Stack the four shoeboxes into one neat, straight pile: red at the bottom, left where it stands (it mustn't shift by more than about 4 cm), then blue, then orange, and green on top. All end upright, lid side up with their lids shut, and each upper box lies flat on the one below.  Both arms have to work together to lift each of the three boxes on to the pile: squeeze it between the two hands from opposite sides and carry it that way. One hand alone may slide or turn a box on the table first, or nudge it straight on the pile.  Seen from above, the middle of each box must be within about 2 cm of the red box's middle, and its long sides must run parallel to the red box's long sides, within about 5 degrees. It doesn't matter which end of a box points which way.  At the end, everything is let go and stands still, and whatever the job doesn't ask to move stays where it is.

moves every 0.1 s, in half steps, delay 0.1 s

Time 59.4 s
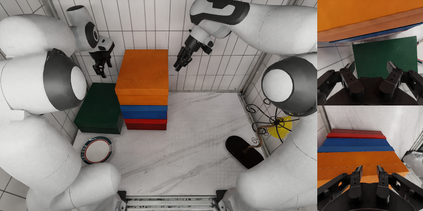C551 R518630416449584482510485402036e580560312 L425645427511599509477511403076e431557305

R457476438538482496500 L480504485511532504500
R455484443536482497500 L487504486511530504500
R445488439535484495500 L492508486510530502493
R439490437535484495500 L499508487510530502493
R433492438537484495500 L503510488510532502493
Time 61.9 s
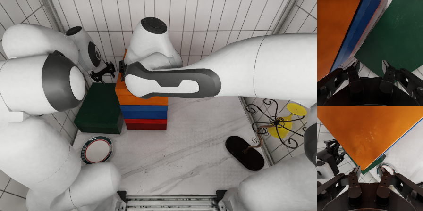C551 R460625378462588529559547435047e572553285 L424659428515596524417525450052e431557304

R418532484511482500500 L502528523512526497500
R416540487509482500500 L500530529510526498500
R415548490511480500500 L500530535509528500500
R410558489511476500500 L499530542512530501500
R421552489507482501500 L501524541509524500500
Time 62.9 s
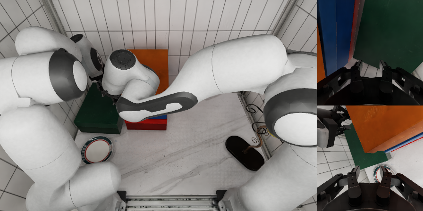C551 R438642372461586534578550461050e562559302 L421669437515595527405522478042e428561315

R443578490511486500505 L502526558497522517500
R442586488512484497500 L503528562496522519500
R449574488508488499500 L504524553496516515500
R448578486508488499500 L501526552492514517500
R449582488511488500500 L498526551489514520500
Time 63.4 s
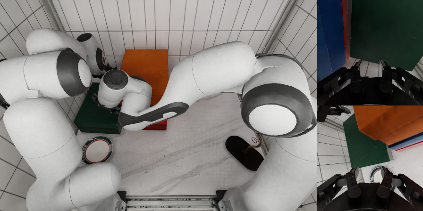C551 R431656370462585536583549473055e555564308 L421674445509596525401512489042e427566322

R450590485513488499500 L498526555486516524500
R455578487509490500500 L500520548488512518500
R456582484508490499500 L501522552487512519500
R457580486508490499500 L498522551486510522500
R458580488508490499500 L496522550486510522500
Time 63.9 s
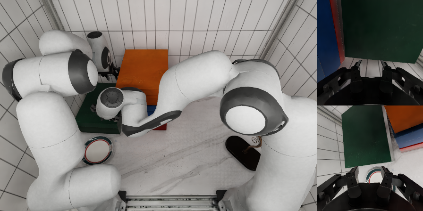C551 R427670368462584540586548482055e548570312 L422678452499598520400499497042e428572330

R459576487509490500500 L498520549487510521500
R465556489505492502500 L497514538491506515500
R469546490505494502500 L496512535490504513500
R472538491505494502500 L495508528490504513500
R474534492505496502500 L494506527490504513500
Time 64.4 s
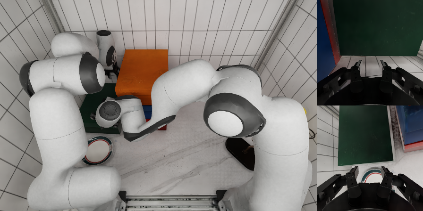C551 R423681367463583542588546489055e541575314 L422681458491598515401490503042e430578337

R475534489 L496504526492504512500
R475532489503496503500 L497504523492502512500
R476530491 L498504521493502510500
R478530490 L497504519493502510500
R478528490502496504500 L497504519493502510500
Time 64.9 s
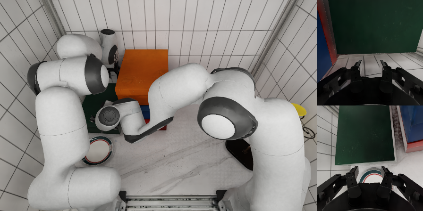C551 R422685367463582544589545491055e538578314 L422682461486598512401486505042e431581340

R478526490 L497504517493502510500
R480522489 L498502514495502509500
R481516491 L499500512496500506500
R483512490 L497498508496500506500
R483510492 L496496506495500504500
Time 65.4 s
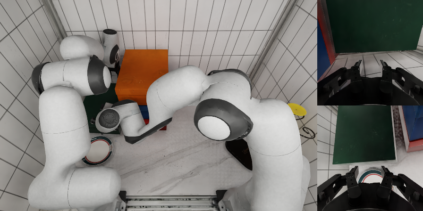C551 R421688367463582544589545492055e537579314 L422683462484598511402484507042e432583342

R483508492 L496496506495500504500
R484510489 L499498507
R485510491 L501500506
R490508493 L502502504
R495504498
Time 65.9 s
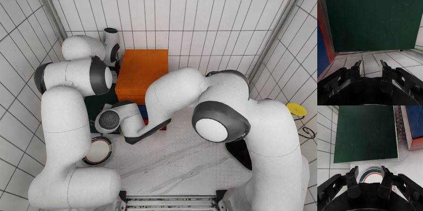C551 R420689366461581544588546493055e536580314 L421682463483598509402482507042e432584343

hold
R502496504
R502496504 L498498496
hold
hold
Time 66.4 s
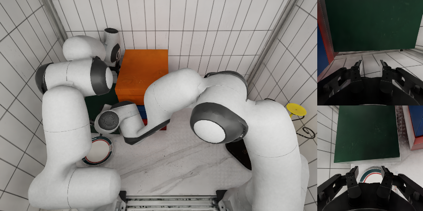C551 R419689366461581544588547493055e535581314 L421683463482598509402482507042e432585343

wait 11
R503500497
R503500497
R503500497
hold
hold
R504500498
R504500498
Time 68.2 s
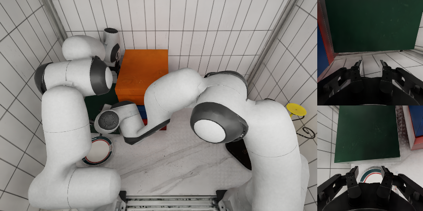C551 R419689366461581544588547493055e535581314 L421683463482598509402482507042e432585343

R504500498
R503530503 L502520504
R501558508502498499500 L502540505503500501500
R500562509 L501542508
R494582511 L496556511
R486592513 L491566515
R478590514 L488570516
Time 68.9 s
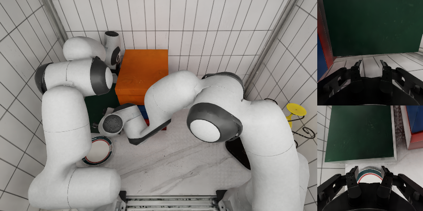C551 R422697366462582543589545494055e533584316 L421687461482598509402482507042e432585344

R469586514 L486570517
R465578515 L486564517
R464554527 L490546511
R468530541504500505500 L493528503
R473506553506502504500 L494524492499500503500
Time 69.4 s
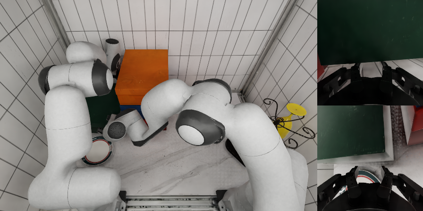C551 R423711368462582542589544493055e528591318 L420697461483598508402482507042e431589346

R478490560509504505500 L495522483495500502500
R482486554508504503500 L495520483493498503500
R486486557510504502500 L494524476490498502500
R489484564512506501500 L492526471488498503500
R490482570512506501500 L492530466486498502500
R492480576512508501500 L492532462486498502500
R492478580513508501500 L492534458484498503500
R494476586513508501500 L491536454482496504500
R495474592515510500500 L491540449479496503500
R495474592515510500500 L491540449479496503500
R495474592515510500500 L491540449479496503500
R495474592515510500500 L491540449479496503500
R495474592515510500500 L491540449479496503500
R495474592515510500500 L491540449479496503500
R495474592515510500500 L491540449479496503500
R495474592515510500500 L491540449479496503500
R495474592515510500500 L491540449481496502500
R495474592515510500500 L491540449481496502500
R488466593515510500500 L484530450481496502500
R481456591515510500500 L476522451481496502500
R472444591514508502500 L467508451481496502500
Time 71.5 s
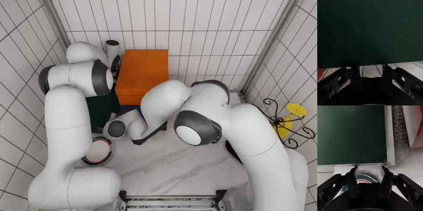C551 R422712370462582543589545493055e528593319 L419698460482598508402482507042e431589346

R467434589514508502500 L462496449481496502500
R466426587515508500500 L463484446481496502500
R469424584515508500500 L467478445481498502500
R480432583515508500500 L480488445483498501500
R489444584513508499500 L492500447483498501500
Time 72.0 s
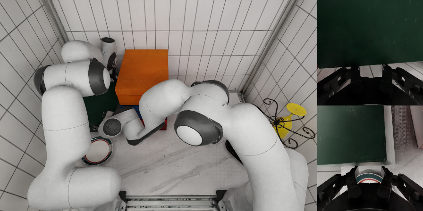C551 R416707370460581543588546494055e528593318 L413694460481598508402481505042e429587345

R496456585513510499500 L499514448482498499500
R500462583511510500500 L503522446482500499500
R500464583513510499500 L503524446480498500500
R500464583513508499500 L500524445480498500500
R500464583513508499500 L500524445480498500500
R500464583513508499500 L500524445482498499500
R497454578513508499500 L496514441480498500500
R493444573513508499500 L491504434480496500500
R489422559513506499500 L480482421482494499500
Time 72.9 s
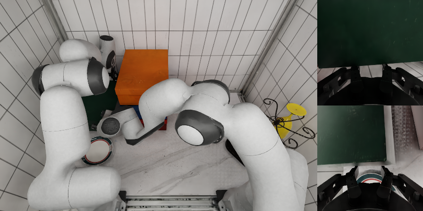C551 R416705370460581544588547494055e528592318 L412691460481598508402481505042e429586344

R489402549513504499500 L474462411482494499500
R493380529513500499500 L471438390482490499500
R502368514512498497500 L473424374482488499500
R515362500512496497500 L482418359481486497500
R525360493511494495500 L488420350481486497500
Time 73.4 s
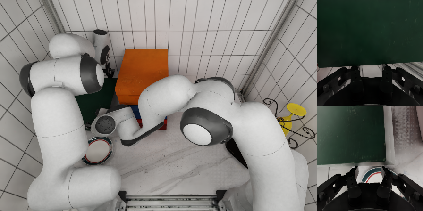C551 R412693364458580543588548497055e531586315 L406679454480598507402480501042e428578337

R534364487511494495500 L497424344483484497500
R539366485511494495500 L502428342483482497500
R543370483511494495500 L508432339484480494500
R547372482511492495500 L511434338484480494500
R547374483510492498500 L514436339484480494500
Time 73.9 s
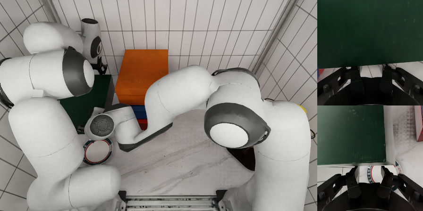C551 R414675348454580540588548504055e540573307 L402660437478598504402479495042e428565320

R549374487510492498500 L517436340483478492500
R550372489510492498500 L519434341485478491500
R549370492510492498500 L520434342485478491500
R549368496511492500500 L523432343487478490500
R548366499511492500500 L525430344486478489500
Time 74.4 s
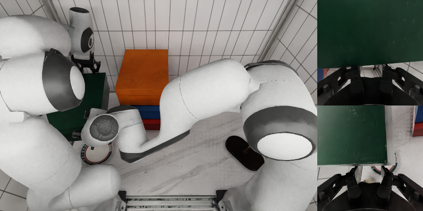C551 R421658332451580535587548512055e552562297 L401643419477597501403477487042e431556302

R547364503509490500500 L526430351486476489500
R546364506510490502500 L528428356486476489500
R545366513511490504500 L529432367486476489500
R544368520511492504500 L533438376487478486500
R543366527509490505500 L534436384487478486500
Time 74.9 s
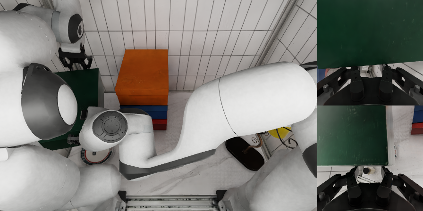C551 R428641318448580530585548521055e566555283 L400625402476597499405477478042e434553285

R542362530510490507500 L537432390487476486500
R544352540509488509500 L538420398487476486500
R546340550509486511500 L542408407486474484500
R533368560509490511500 L543436424486480484500
R538366575509492511500 L558434444486482484500
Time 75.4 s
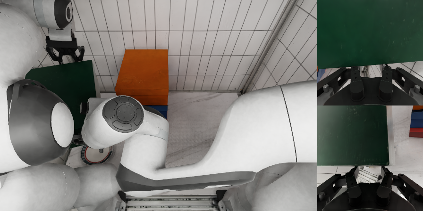C551 R436625312446580526583547530055e580552272 L400608392476597499408477468042e436552276

R543366586507494512500 L570432456485482485500
R529390586506496513500 L570454460484486483500
R532394593506500513500 L585460474482492484500
R537402598506504513500 L598470483479496483500
R535408598504506514500 L602478488479496483500
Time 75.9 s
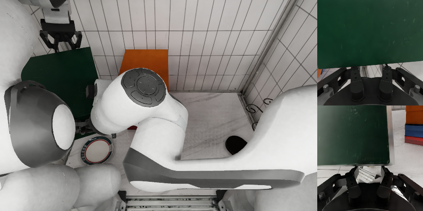C551 R445612315445580525582545535055e591553267 L404594392477597500410478462042e436552276

R539414603504508514500 L612484496478500486500
R540418605505510515500 L620488499478502486500
R536424600505512515500 L618492496478504486500
R536432600505514515500 L622498499478506486500
R534436601505514515500 L623502500478508486500
